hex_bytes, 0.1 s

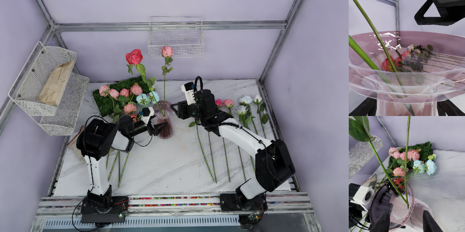R 2 750 564, -71 41 57, 70 44 56, 40. L -67 852 563, 90 0 43, 43 -1 -90, 74. Camera 994, -1 83 56, 100 1 0

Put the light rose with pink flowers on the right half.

8817F489181281E8159238008008008008008004B4
